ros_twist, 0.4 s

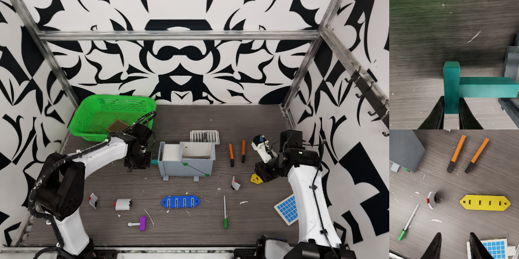R 261 -307 175, 38 17 -91, 42 -91 0, 32. L 350 155 46, 19 0 -98, -5 -100 0, 15. Camera -108 -57 884, 62 -1 -79, -1 -100 1

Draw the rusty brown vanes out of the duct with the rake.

right_twist: {linear: {x: 0.000, y: 0.000, z: 0.000}, angular: {x: 0.00, y: 0.00, z: 0.00}}
right_gripper: {position: 0.032}
left_twist: {linear: {x: 0.001, y: 0.000, z: -0.001}, angular: {x: 0.00, y: 0.00, z: 0.00}}
left_gripper: {position: 0.000}
